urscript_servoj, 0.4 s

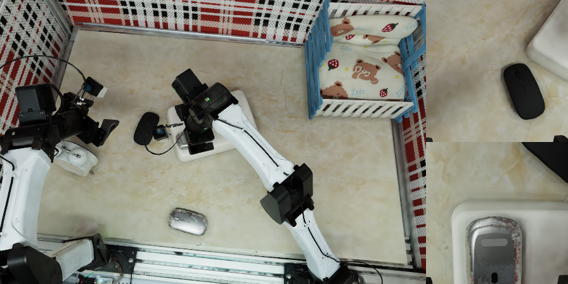R joints 46 141 143 -78 -11 -69, 347 91 111, 2 30 -95, 91 39 14, 86. L joints 16 76 61 -40 29 39, 348 315 188, 61 -33 -72, -53 -85 -7, 82. Camera 36 7 919, 34 2 -94, 10 -100 2
servoj([0.7997, 2.4687, 2.4886, -1.3637, -0.1981, -1.2012]) # right
rq_move(2) # right
servoj([0.2710, 1.3295, 1.0693, -0.6931, 0.5049, 0.6833]) # left
rq_move(13) # left

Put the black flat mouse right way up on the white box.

servoj([0.7940, 2.4553, 2.4565, -1.3609, -0.1969, -1.1892]) # right
rq_move(0) # right
rq_move(17) # left
